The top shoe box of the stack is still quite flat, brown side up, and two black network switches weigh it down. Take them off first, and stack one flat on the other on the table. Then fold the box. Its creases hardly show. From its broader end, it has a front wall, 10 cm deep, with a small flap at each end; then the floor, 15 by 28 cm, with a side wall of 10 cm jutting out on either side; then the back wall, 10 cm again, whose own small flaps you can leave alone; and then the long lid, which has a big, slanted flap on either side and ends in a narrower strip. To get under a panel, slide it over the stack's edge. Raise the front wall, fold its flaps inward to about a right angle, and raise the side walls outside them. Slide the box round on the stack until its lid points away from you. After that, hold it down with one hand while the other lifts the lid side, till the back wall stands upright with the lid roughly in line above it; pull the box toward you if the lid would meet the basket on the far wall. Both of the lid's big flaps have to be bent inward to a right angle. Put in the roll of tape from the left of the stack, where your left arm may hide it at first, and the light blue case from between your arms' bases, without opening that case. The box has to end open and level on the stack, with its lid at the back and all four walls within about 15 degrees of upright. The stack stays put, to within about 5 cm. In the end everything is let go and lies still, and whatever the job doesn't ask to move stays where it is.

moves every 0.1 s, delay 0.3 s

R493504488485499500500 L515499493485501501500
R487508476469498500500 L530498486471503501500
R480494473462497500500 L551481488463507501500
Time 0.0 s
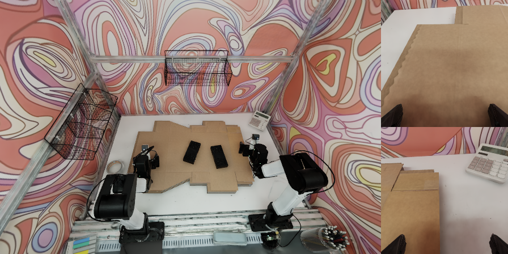C550 R594703389506537593600500493092 L440706369484547587599509513092

R474483472461496501500 L561473488459509501500
R473494464457496500500 L566490480453510502500
R474507454453496499500 L568507471449511504500
R473514449451495499500 L569522467446512506500
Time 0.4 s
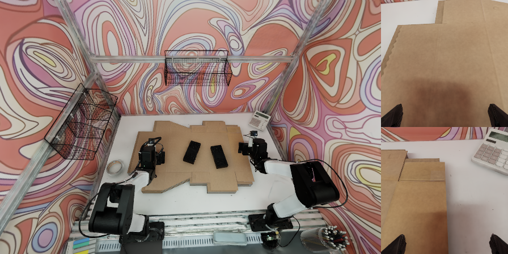C550 R588696387503557582600498497092 L455695374493564577600510501092

R472514450452495499500 L570523466447513506500
R471515450451495499500 L566514469451512506500
R469513448450495499500 L563507471455511506500
R470508448452495498500 L548504476464509506500
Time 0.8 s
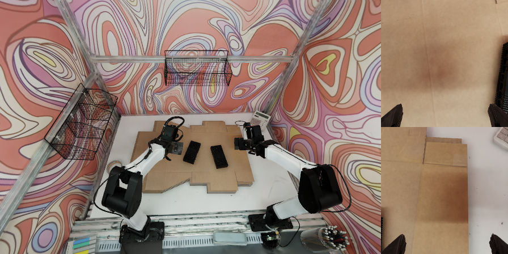C550 R578692381499583556600497506092 L483694376502590544598507481092

R472504448453495497500 L535503479471507506500
R477503465466496497500 L515503484482503505500
R481501483478497498500 L506501493492501503500
R491501486486499498500 L497501491495500502500
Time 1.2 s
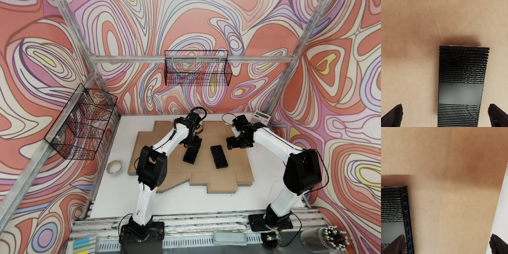C550 R566694374499598519599499514092 L505695378504599516594501467092

R497499487490500499500 L497500493496499502500
R501500484492501499500 L497500494496499502500
R501500486493501499500 L497500494497499501500
R501500488494501499500 L496502494496499502500
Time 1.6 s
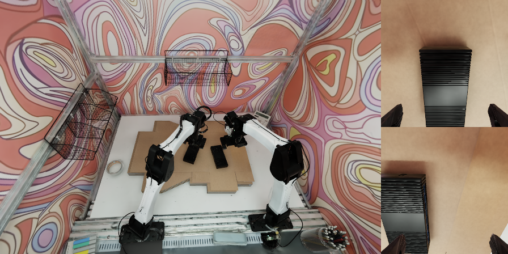C550 R561695373499600506598500518092 L508695378504599511594501466092

R501500489495501499500 L496503493496499502500
R501500491495501499500 L497503493496500502500
R500500494497501499500 L498502495
R499500496 L499501498
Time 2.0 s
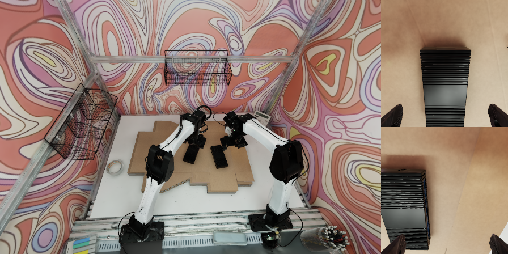C550 R562694371500600503599500517092 L507694378503599511594501466092

R499501498
hold
hold
hold
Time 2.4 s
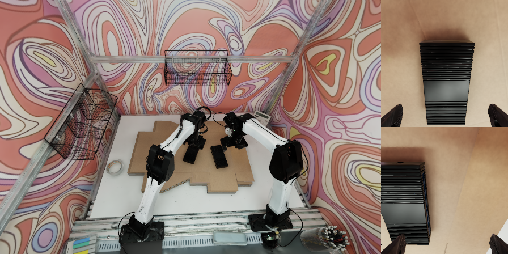C550 R562694370500600500599500516092 L507695377502600508594501466092

hold
R501500501 L501513496495501501500
L501525492489501503500
L503533497492501502500
L505534503498501501500
L501528500500501500500
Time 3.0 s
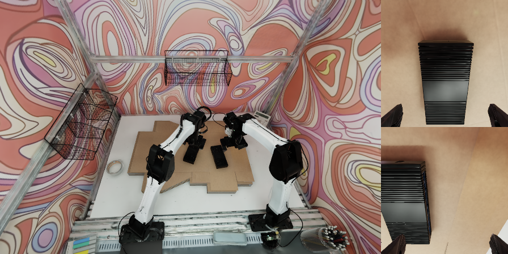C550 R562694370500600500599500516092 L507697377502600505594500466092

L499525499500501500500
L497515497499500501460
L497505496499501501460
L498500497500501500460
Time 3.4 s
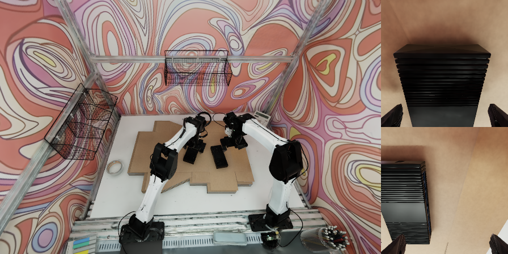C550 R562694370500600500599500516092 L507709375499600499594500466092

L497500497500501500460
L495500492498501502460
L493500488496501503460
R499500501501501500500 L494486489497502502490
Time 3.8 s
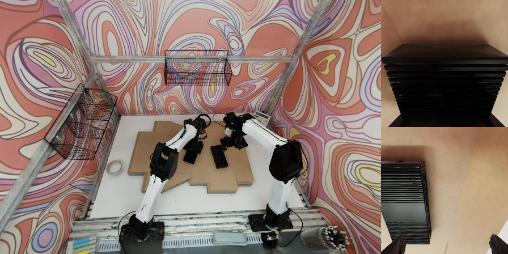C550 R562694370500600500599500516092 L507710375499600499594501466067

R498500503501502500500 L495471492498504501490
R485506502502503501500 L497467492503514498490
R471511501502504501500 L502468496509523494490
R459516499502502502500 L494478477509532494490
R454519499502500502500 L489478463510538493490
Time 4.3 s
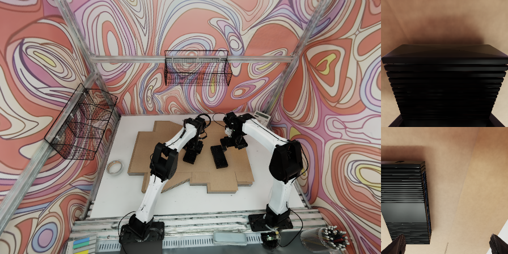C550 R561695370500600500599500515092 L507706375499600499593501464067

R465521502503500502500 L484476449510542493490
R476522506504500503500 L483477443509545493490
R489524504503501502500 L481481440508546493490
R497528499500500500500 L479487438506546494490
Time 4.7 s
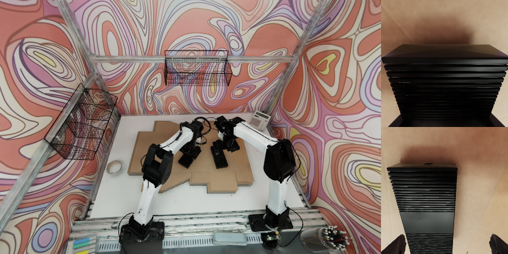C550 R549701368501600500598500517092 L501705360500600498578499437067

R501522495498500499460 L476490436505546495490
R501514493498500499460 L476492435504547495490
R500506495499500499460 L477493437505544494490
R502505495499500499460 L478495439505541494490
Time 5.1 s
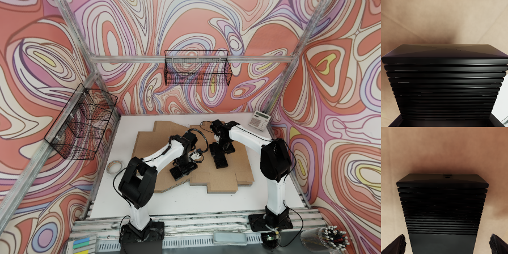C550 R547708368499600501598500517073 L493702338503600499545497411067

R503505492498500498460 L482506445506528494490
R505505490497500498460 L485516449506517494490
R506495487496500497490 L491529462505508494490
R507485485495500496490 L497534475505504493490
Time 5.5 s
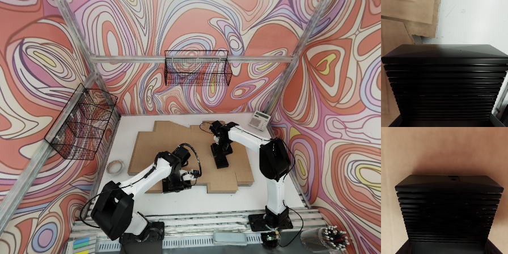C550 R547708368499600500598501517067 L484701315507600501507500400067

R504478486496499497490 L503536490504502494490
R499471488499497499490 L505535497504501494490
R493474491502491501490 L504527499502501496490
R489477491504486502490 L501522497500500498490
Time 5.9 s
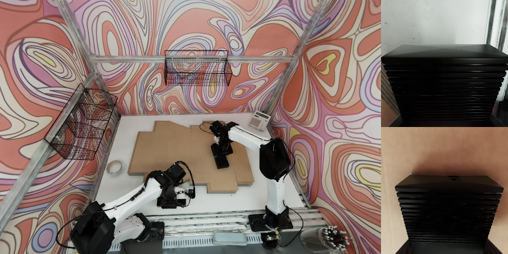C550 R548707366501600497598499517067 L480711305508600501500501400067

R487479487504482502490 L500513496499500499514
R485479484505480503490 L499508494499501499506
R483480476504477503490 L493505488496501502513
R483483470504474502490 L486505482493501505500
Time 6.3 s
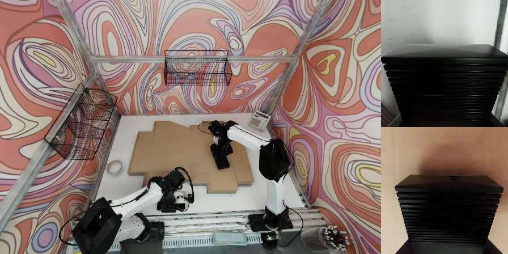C550 R545704364502600497597499526067 L480718304508600501500501400067

R481486467503472502490 L482485479492502506500
R480487466503471502490 L481465478491504506500
R480488467503471502490 L484453497496503501500
R481488467503471503490 L485452514500502497500
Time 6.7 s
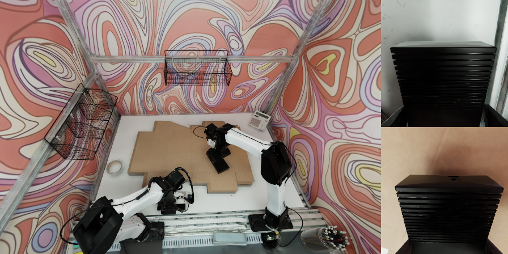C550 R540702355502600497588500548067 L478718302505600498500498400080

R481488467503471503490 L472463534501494497500
R481488467503472503490 L464471547501490497500
R481488467503472503490 L455477560501480496500
R481488467503472503490 L451481567502473494500
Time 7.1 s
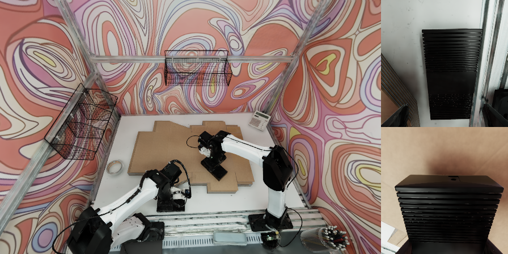C550 R533702344502600497571500571067 L474703308507600500505499400080

R482488468503472503490 L447484567503468493500
R483489469503473503490 L447486566504467493500
R485489472503479502490 L454489556504473494500
R488489476502483502490 L460491548504478496500
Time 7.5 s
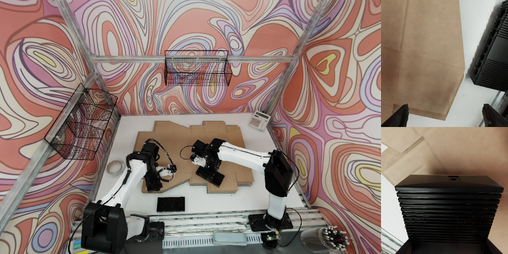C550 R527702334503600498549501587067 L456696330510599503539499408080

R493489485502490503490 L478493528503487497500
R498489493502494503490 L492495513502494497500
R501489498502497503490 L501497502501498497500
R502490499502498503490 L503498500
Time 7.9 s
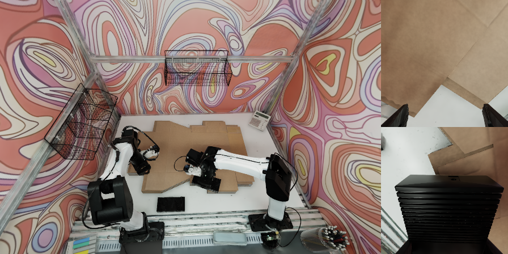C550 R522702325503600498531501595067 L439694347510599509563500422080

R502490499502498503490 L503498500
R502489499503498503490 L502498500
R501491500502498502490 L502498500
R501494500 L501498500
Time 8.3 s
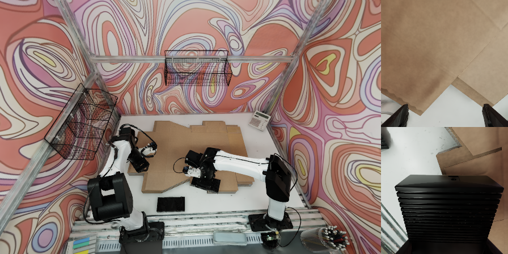C550 R522701325502600498530501595067 L440694347511599509563500423080

L500498500
hold
hold
hold
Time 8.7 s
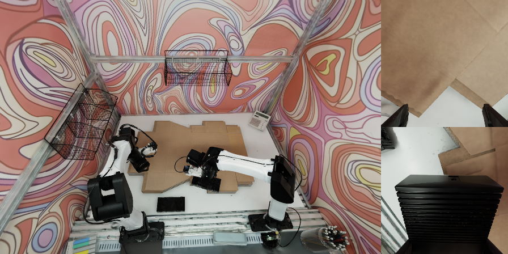C550 R522699325499600500529500596067 L440694347513599509564499423080

hold
R484502488499495498490
R469503477498490496490
R448504467498484495490
R438508464497481494490
R434512465497482494490
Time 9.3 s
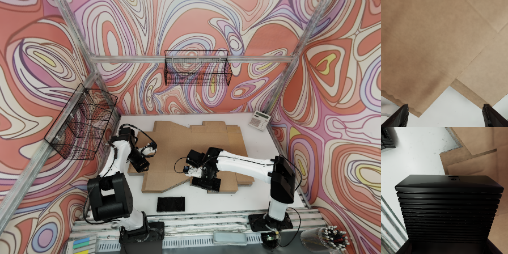C550 R519698322501600501524499597067 L440694347513599509564499423080

R435514467498484494490
R438519475499491498490
R443525481500497501490
R462532490500501502490
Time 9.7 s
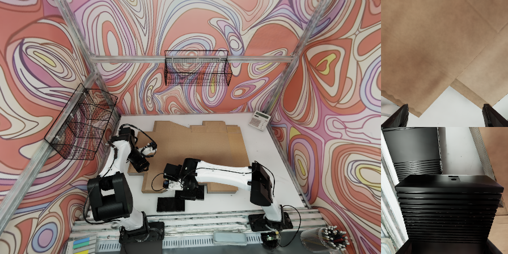C550 R494699310501600501502499600067 L440694347513599509564499423080

R475536497500502502490
R491533500499503500490
R496530501499503499490
R500525500499503497514
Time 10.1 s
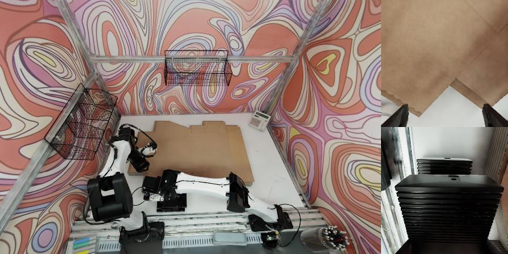C550 R479705304498600501496499600067 L440693347513599510564499423080

R501518500499503497506
R507514498498503495512
R514514497497502492500
R510496498498502494500
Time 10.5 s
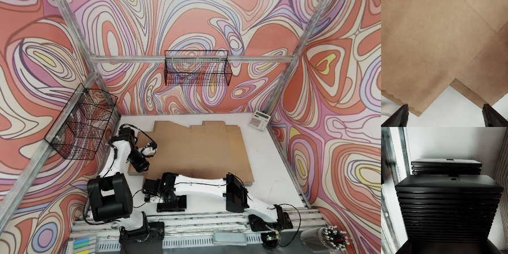C550 R479709304499600501496499600076 L440693347513599509564499423080

R503477500498503497500
R494470512499505508500
R491474523500508517500
R521490534497512515500
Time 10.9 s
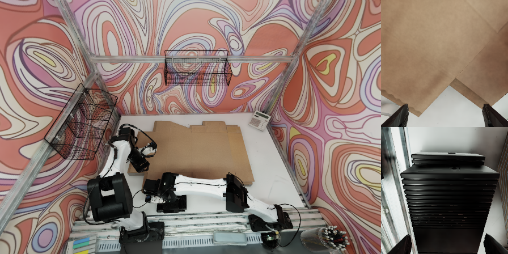C550 R481706304501600501496499600079 L440693347513599509564499423080

R535486548496517519500
R543479557495523525500
R542477560496527530500
R541480559495531533492
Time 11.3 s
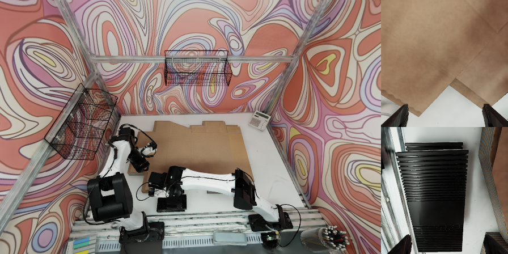C550 R490702311495600499505501600079 L440693347513599509564499423080

R540484557494533535492
R542486555493534535489 L500499503501497500500
R545486555493533534494 L501499506502494499500
R547484555494533534491 L523498511507490496489
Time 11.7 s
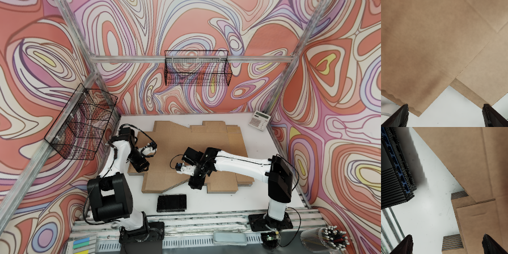C550 R513697330472596500536511593072 L440693347513599509564499423080

R548484555495532534494 L546496516511488493489
R550484556495533534490 L578496515514488490475
R551483557496533533493 L599497512514489486481
R553482559497533533490 L606499510514487484472
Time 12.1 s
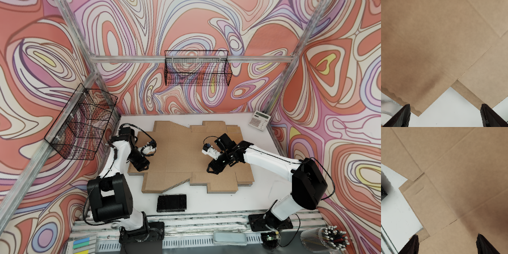C550 R535696348450586509565530570060 L444692349512598515569503428070

R555482559498533533494 L606498511514485483481
R558486561499531531493 L605496512514483483472
R560493562499530529500 L605493514515481482481
R559505561498525525500 L605500514514480481476
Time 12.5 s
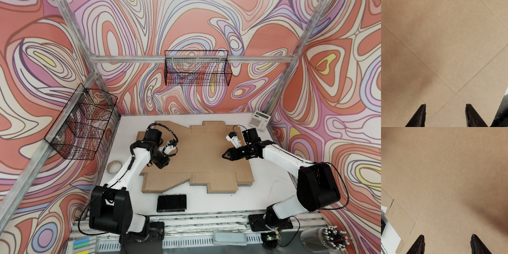C550 R558695366437572529577552537048 L478691350523593528570504429033

R557509560499522522500 L606506514513480481485
R547507553502516516500 L603513514514483481500
R538505544505511512500 L601514514516487480500
R527510527504505508500 L578521507512493487500
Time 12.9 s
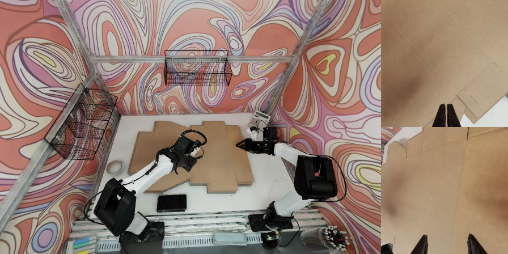C550 R579699383436562546571570506044 L512692349532586539576501435000

R520517516503502505500 L558526499507498494500
R512512510502500504500 L534515502505498496500
R506505509504499503500 L519504506505498496500
R502498509505498503500 L510497509505497496500
